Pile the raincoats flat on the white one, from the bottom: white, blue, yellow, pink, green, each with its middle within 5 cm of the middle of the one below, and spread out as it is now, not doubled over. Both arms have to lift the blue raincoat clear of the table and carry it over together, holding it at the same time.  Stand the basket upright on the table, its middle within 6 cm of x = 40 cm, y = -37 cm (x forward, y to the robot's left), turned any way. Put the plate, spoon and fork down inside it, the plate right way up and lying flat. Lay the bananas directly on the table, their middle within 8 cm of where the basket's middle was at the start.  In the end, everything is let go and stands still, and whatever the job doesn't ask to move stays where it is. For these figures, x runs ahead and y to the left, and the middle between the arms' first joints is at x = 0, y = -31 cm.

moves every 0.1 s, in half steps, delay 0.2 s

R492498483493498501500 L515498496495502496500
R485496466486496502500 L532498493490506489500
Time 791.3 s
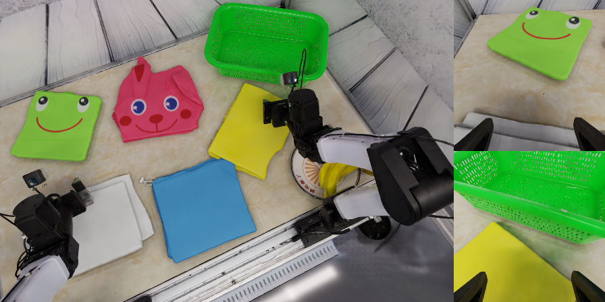C568 R535686368481552583598502522088 L386686299458554573588504547087

R471490438472492503500 L561492486481510480500
R459484417464490506500 L581484482475512473500
R446484392448488507500 L606484476465516462500
R443490370438488507500 L625496463454518452500
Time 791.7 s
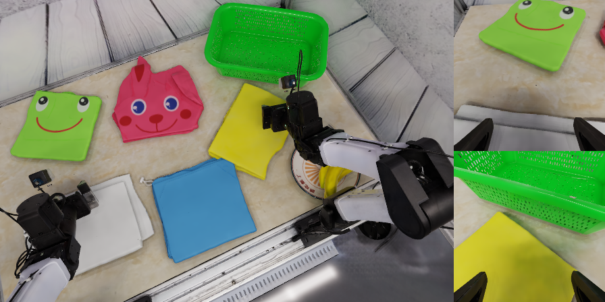C568 R532685362478559578597504524088 L392686298464561571590503544087

R443506351426486503500 L641514448445518446500
R449518338420488503500 L648526436440518444500
R454530331419488500490 L647534429438518443478
R454530331420490503490 L644534430437518445478
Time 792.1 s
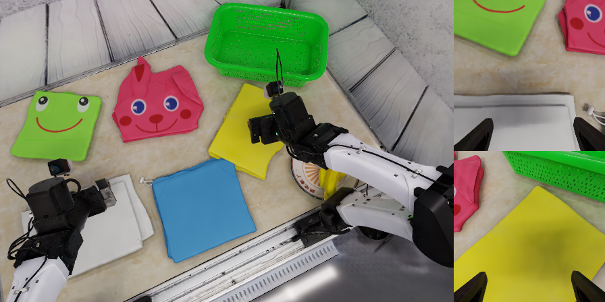C568 R520681344468575558593515532088 L410682297485577563594491532087

R452532337422490502486 L643538434437516445470
R448532344424490502490 L641538437439516446481
R451528363432492504489 L627532444447514452477
R454518380440494506494 L612522452454510457487
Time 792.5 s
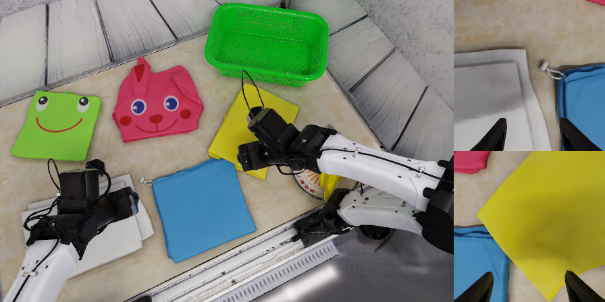C568 R511687320464590523590528534072 L433687290514591539594476525052

R460506409453498507494 L587512463465506466488
R466500430463498505500 L567504474473504472494
R475494458476500504500 L541498483482502481500
R481490478487500505500 L523494489488500488500
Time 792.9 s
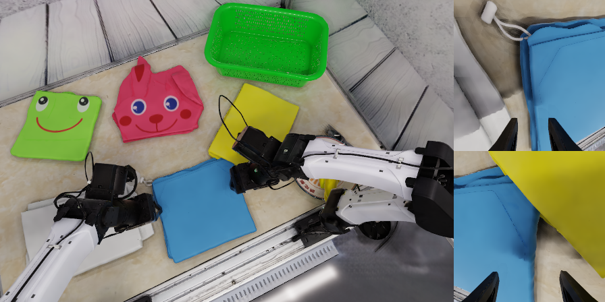C568 R506692302463593496588537529062 L449692284533593517590464524031

R484486491493502506500 L512492492491498491500
R485486495496500505500 L508494493492498494500
R486486496 L508494493493498497500
R486486498 L505496494493500497500
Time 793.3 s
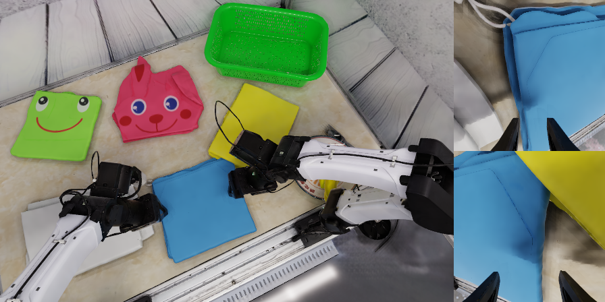C568 R505693299463592489589539525061 L452692283538591514588460525029

R488488497 L505496494495500497500
R495494497 L503498495
L501500494
hold
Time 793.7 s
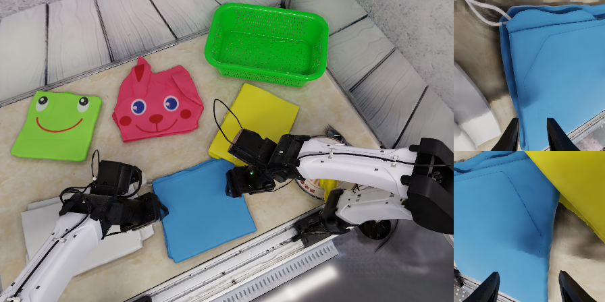C568 R503691298461591489588541525061 L453691283539591512587459526029

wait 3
R502506501 L501500503
R503512499 L500500504
R503518499500502500500 L500502504
R502520501 L500504504
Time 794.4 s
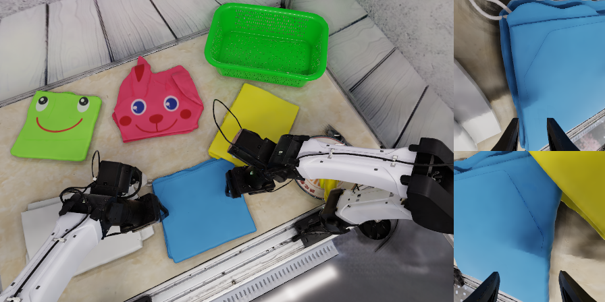C568 R503691298461591488588541525061 L453691282539591511587459526029

R503526499 L500504504500502500500
R505528498 L498506504
R505528498 L499508506
R503528499 L499512506
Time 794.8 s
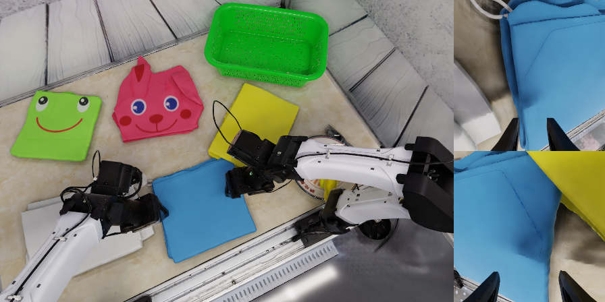C568 R503693298461591488588541525061 L453692282539591510587459527029

R503522499 L499510506
R503522499 L499514506
R503524499 L498518504
R504522500 L497518501
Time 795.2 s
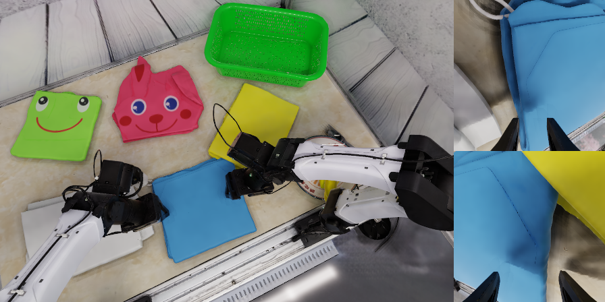C568 R503695298461591488588541524061 L453693282539591510587459527029

R505524498 L497522497
R504524500 L498526495
R504522500 L499524493
R505524498 L499526493
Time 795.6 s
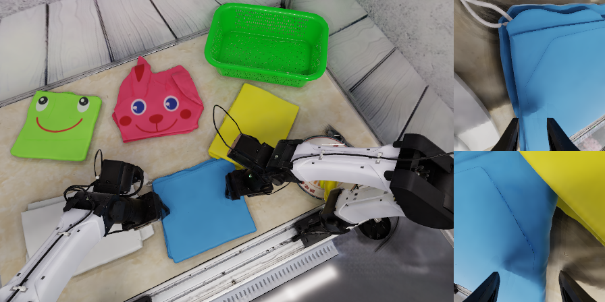C568 R503697298461591488588541524061 L453694283540591511587459526029

R505526498 L496526494
R500500500 L500500500
R500500500500500500500 L500500500
hold
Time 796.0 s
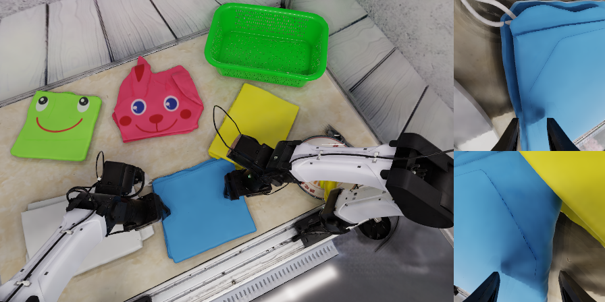C568 R502698299459591489587542525061 L453696283540591511587459526029

hold
R503504499500500500485 L500502500502500501492
R504504500501500498484 L499504497502500501492
R505506498501500498477 L499506497500500500489
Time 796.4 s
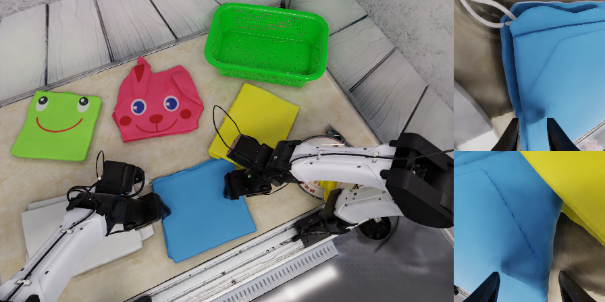C568 R502698299459591488587542525057 L453696284540591511587459526027

R504506500500500500484 L500508496500502500492
R500506500501500503477 L500510496501502498490
R501508498501500503480 L504510495502502496494
R501512498501500503468 L509510495503504495489
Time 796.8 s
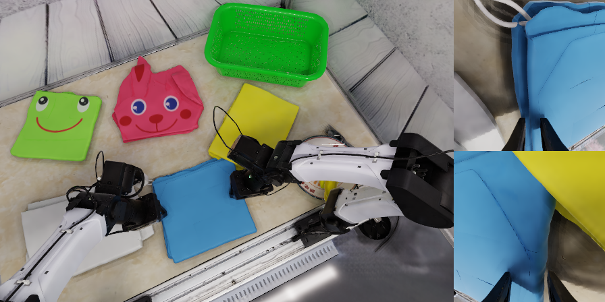C568 R503698298461591488588540524035 L452696283537592511588461527013

R501516498500500500471 L513510495503506493491
R501518498500500500472 L513510495503506493492
R501518498500500500472 L513508495503506493492
R501502498500500504472 L515494496503506493492
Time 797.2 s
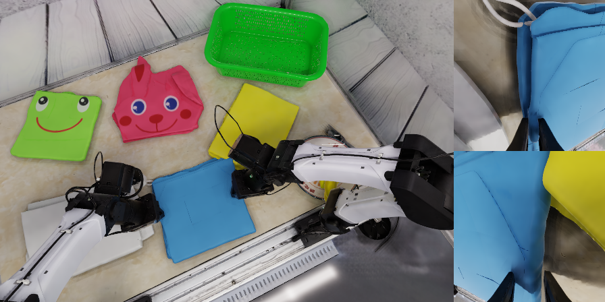C568 R503698298461591489588541524029 L451697283536593511588462528009

R501488498498500508490 L515480496503506495492
R501466498496500514490 L515460496503506495492
R502450496494500517475 L517440497503506495492
R503440497493500519479 L516426499502506496492
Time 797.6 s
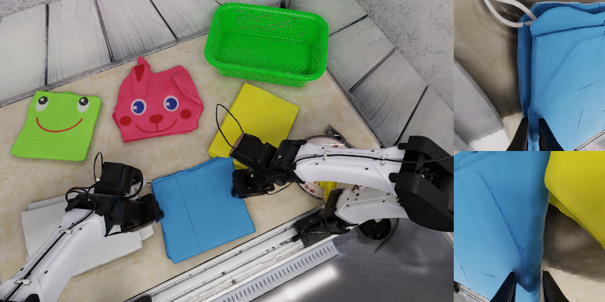C568 R503696298459590489587543524024 L451697283536593511588463528009

R505434498494498517483 L513424495
R504438500494498517485 L507438490
R498438499496496518485 L501448487499502502492
R499458497499494513485 L500468487
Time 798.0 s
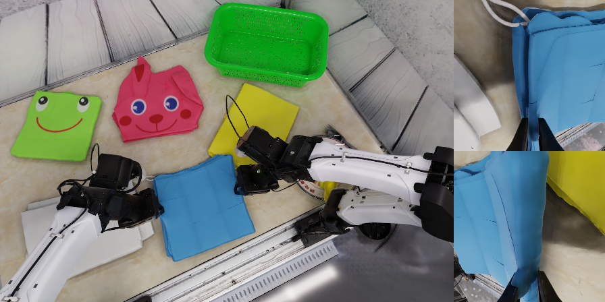C568 R504688298452586486584550521017 L453687284537592511588461526009

R499476497500494509490 L500480487
R498484499501496507490 L496490489
R497486503503496508490 L496490494
R496486505505498509490 L495490496
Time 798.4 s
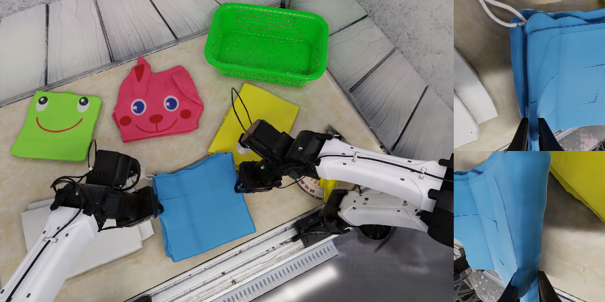C568 R504683297449584484582554520017 L453683283537592510589461526009

R495486506506498507490 L496490498
R495488506506498507490 L496492498
R496492505505498504490 L498494499
R496494505
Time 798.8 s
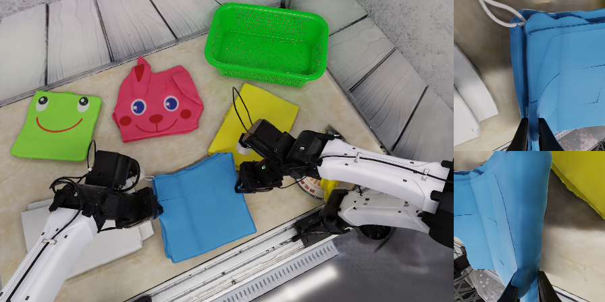C568 R504682297447583483581555521017 L453682283537592510589462526009

R496496505
R496496505
R497496503
R497496503
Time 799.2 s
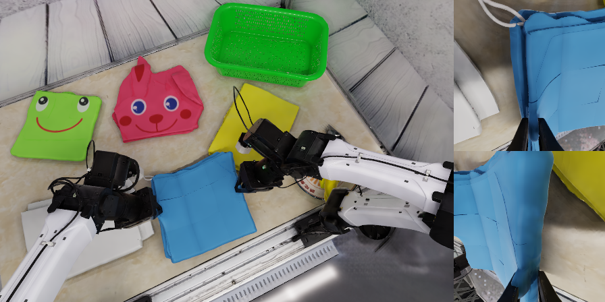C568 R504682297447583484580555522017 L453682283536593511589462526009

R497498503
R497498503
R497498503
R497498503
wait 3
R483482499497500512490 L485484495498500504492
R469466497494500522490 L470468493497500507492
R437454493494498523490 L439458485496498509492
R411450488493498521490 L410458476496498509492
R381460481492496512490 L381474463495498506492
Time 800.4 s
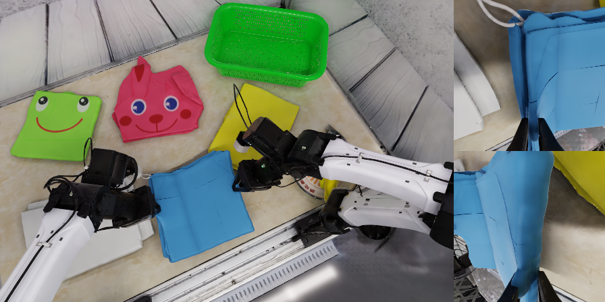C568 R501679298443580484577560522017 L451678283535593511589463526009

R367478474491496505490 L369484455493500506492
R365496473492498498490 L364492455497504503492
R367506474493502497490 L367494463499506502492
R368510477495502496490 L368500466500508500492
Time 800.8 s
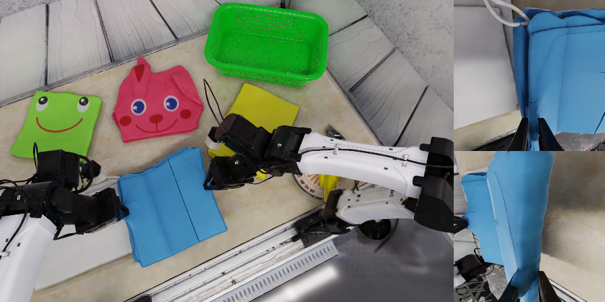C568 R482672296437575480571566525017 L432673279532594511588466533009

R368514477495502496490 L367508468500510500492
R368520477495502496490 L366516467498510499492
R370522477496500494490 L366518465498510499492
R374534477496500494490 L373526466498508499492
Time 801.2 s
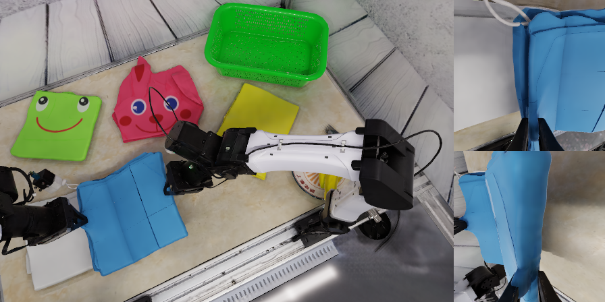C568 R458671293437574478569567527017 L410672274531594514587466536009

R381544476497500492490 L378534464498508499492
R411566479498502490490 L401550466496508498492
R431582482497502488490 L421564470495508497492
R463590490497504488490 L450574479495508497492
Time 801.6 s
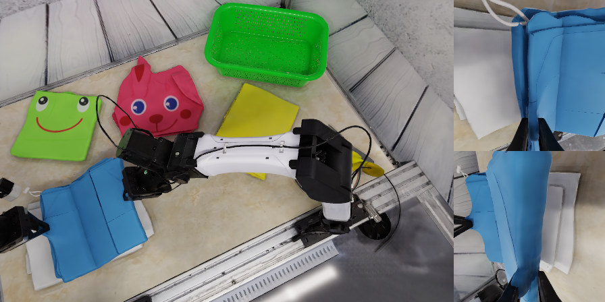C568 R435672289435572476567569528017 L388674270530594515586466537009

R478590496498504490490 L464576488498508499492
R492580498499504493490 L480576491497506501492
R496576498 L492578490
R501564498 L498562490497504497492
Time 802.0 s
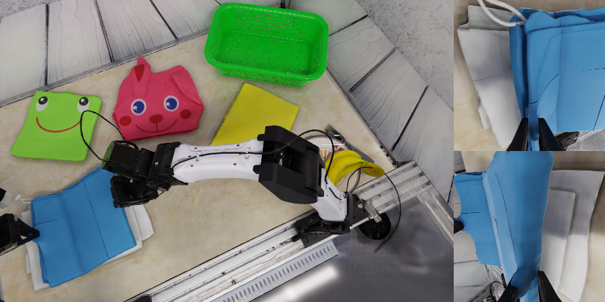C568 R428683288438575475569566528017 L380683268531594514587466536009

R502554496 L505546489497504492492
R502540496499502497540 L512532492498504490540
R502532496499502497540 L515528491498502490540
R505534494500502496529 L516526490496502489535
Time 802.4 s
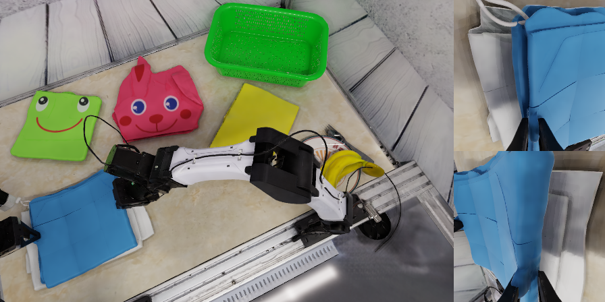C568 R427688288438575476570566528021 L377688268527595514588469535015

R514542493498502490500 L515524491496500489508
R519544493497502488500 L509520495497500492500
R517540492497502488500 L506512496
R512528492498500490500 L501504498
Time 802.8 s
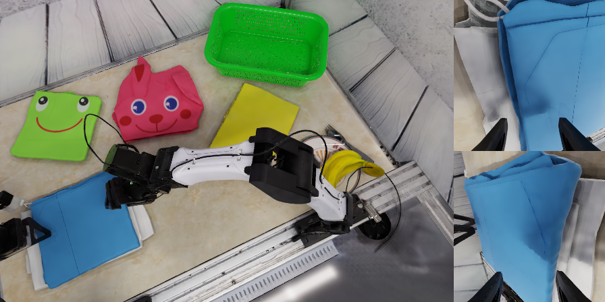C568 R425687289436573476567569528055 L378690267530594512588467534055

R507512494
R515492500 L496488500
R525480507 L492476498
R540462514 L485458495
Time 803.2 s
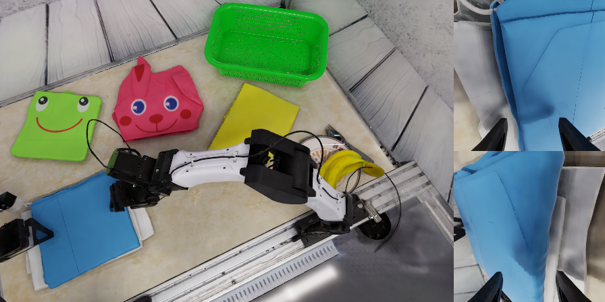C568 R427691288438575475570567527055 L379691267532594512588466534055

R553442520 L479440493
R553430520 L480438491
R547428522 L488446488
R528442515 L498464486
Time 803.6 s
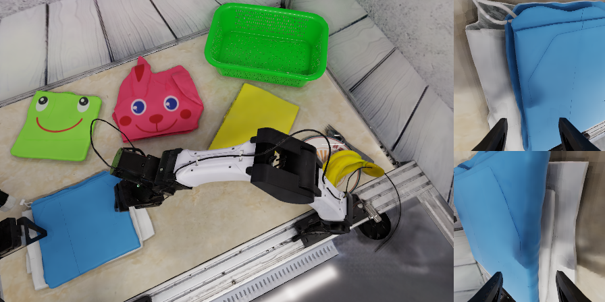C568 R431690288440576476571565526055 L376687267531594513588466534055

R517456506502496505500 L501476487
R510466502500496504500 L502484490
R508468502500496504500 L499486493
R505464503501496507500 L496486494
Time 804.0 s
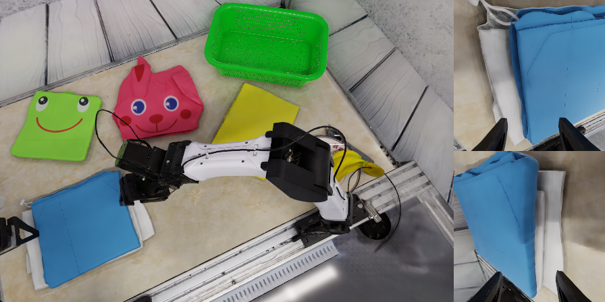C568 R435686290441577476573564526055 L376683266532594513587465534055

R504462502501496507500 L495488496
R503464503501496507500 L495490496
R500474504502498505500 L497494497
R500488504 L499496497
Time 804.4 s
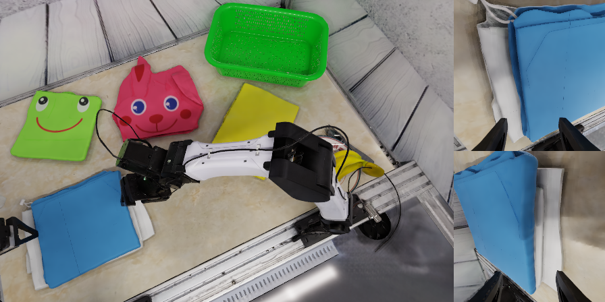C568 R436684290441577476572564526055 L376682266533594512587465534055

hold
hold
hold
hold
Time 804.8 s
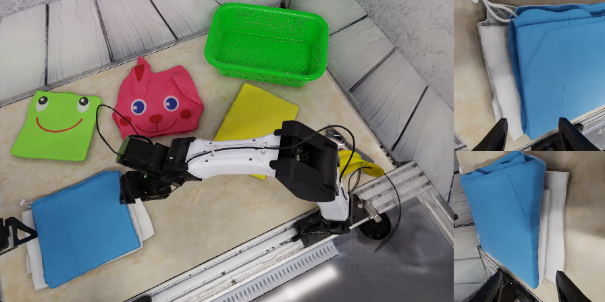C568 R436681290440576476571565527055 L376681266533594512587465534055

R508488512503498499500 L518494508500496500500
R518476524508496497500 L538490518499494502500
R537454544513490495500 L575488532499486502500
R548430559520488496500 L608488547498482504500
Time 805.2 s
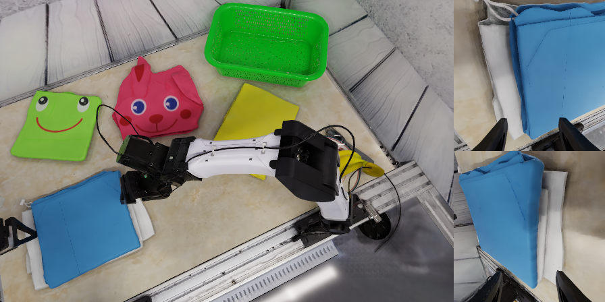C568 R437682291441577476571564528055 L376681266532594511587466535055

R569424580526480492500 L632492563500472504500
R587434593533476486500 L638496572501464503500
R606464604537468477500 L643502577501458503500
R618490607541462468500 L641504580502452501500
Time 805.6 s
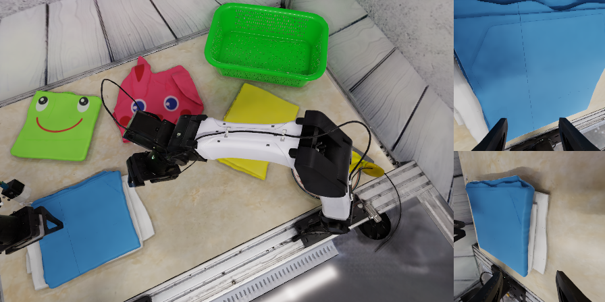C568 R444672302443580480571560537055 L394679272529595509587469538055

R623508607541458464500 L642504583502450501500
R625512606541456464500 L640504584504448502500
R625514606541456464500 L638504583504446502500
R624514608543456465500 L637504581501446503500
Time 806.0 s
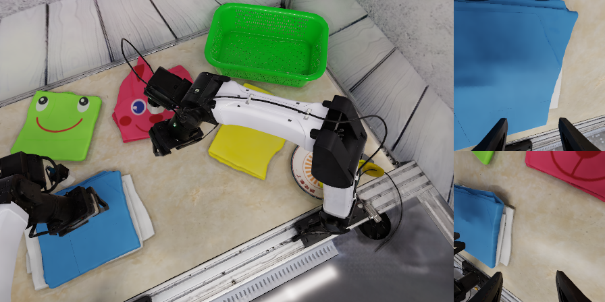C568 R460667321454588489570544557055 L420679282526596511584472548055

R622508609538454465500 L634504582503444503500
R618504612536454464500 L635504590503444503500
R617500615533454462500 L634502597505444503494
R617510613528454458500 L636502596505446503494
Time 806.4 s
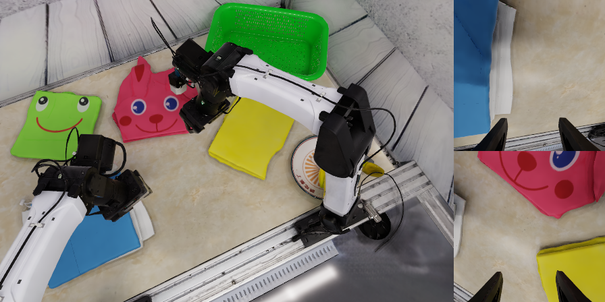C568 R479668340469595499563521575055 L445679291522597512576475560055

R616524611524454454500 L638504592505446503493
R617532609520454452500 L640508589505448504500
R618532607521452450500 L637522585505450504500
R616528611523450451500 L633534579503454503500
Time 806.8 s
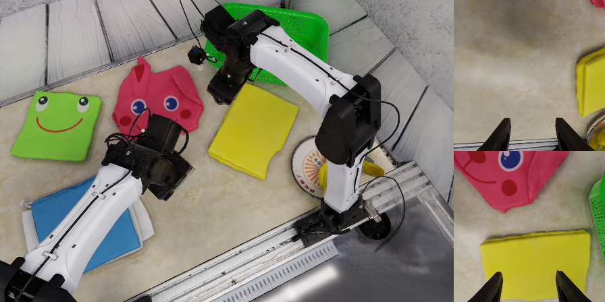C568 R496665360482598512550499587055 L470679304518597516565476573047

R605526601518456456500 L612554563501462503500
R591528595512464464500 L595564552500468504500
R567532575508474473500 L567560537500474504500
R549536560504480478500 L551550532500480504500
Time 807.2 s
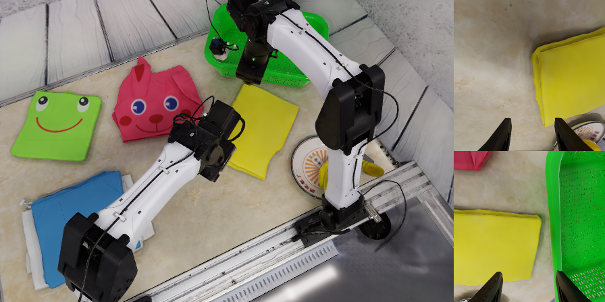C568 R514666377498598522531480593055 L493684317515597520553475581046

R525532536500486485500 L527532519503484503500
R510528522499492488500 L512518512503488503500
R499524511499494493500 L502514505503492503500
R498522508498498495500 L502512505501494503500
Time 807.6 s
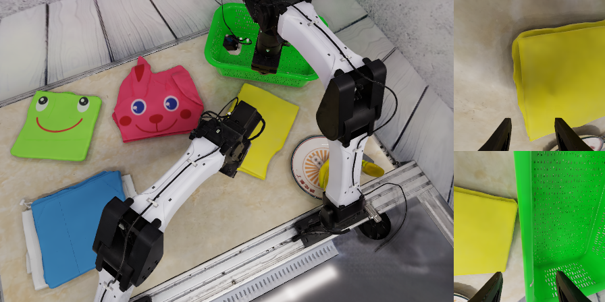C568 R523668385504597525521475595055 L501690321512597521547476585046

R497522507 L502512505
R497522505498500495500 L504512506
R498520504 L503514503
R499514502 L504512502
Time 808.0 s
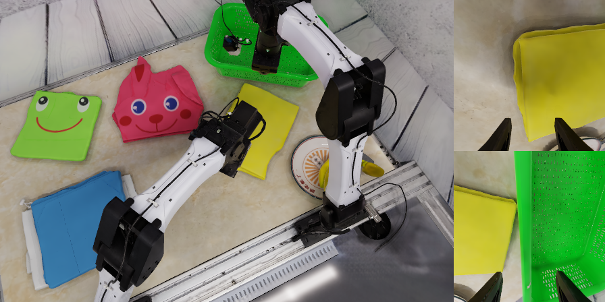C568 R523669386504597525519475595055 L501690321511597521545476586046

R498506499 L504506502
R496504498 L504502502
R497504497
R499504497
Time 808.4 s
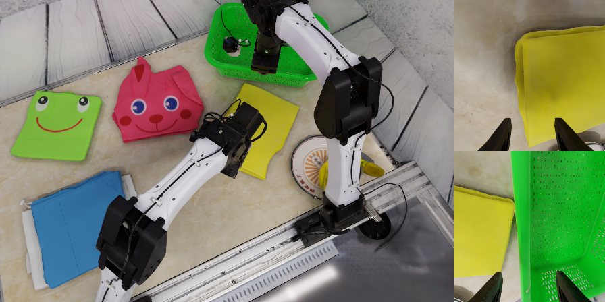C568 R523670387505597525519474595055 L501691321510597521544477587046

hold
hold
hold
L503520497500498500500
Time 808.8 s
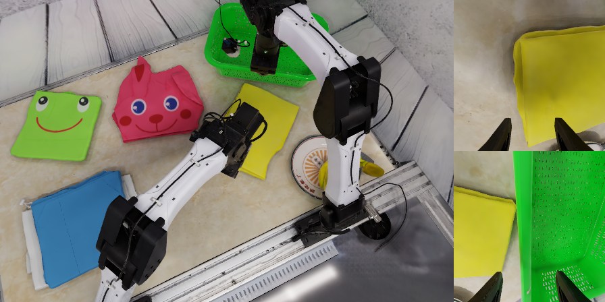C568 R522671386505597525518475595055 L501691321510597521544477587046

L509538495500496500500
L508554493
L504562491
L500544496
L499522502
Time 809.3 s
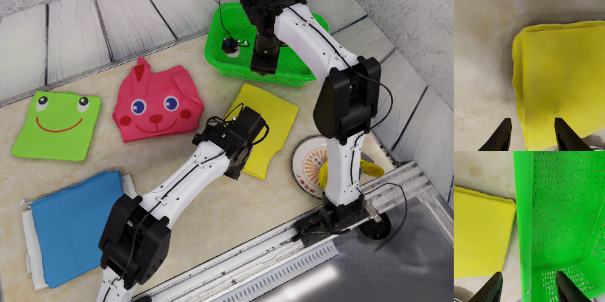C568 R522671386505597525518475595055 L502696321510597522544476587046

L497512501500498500460
L495512496499498502460
L490514489497500503476
L487516485494500504492
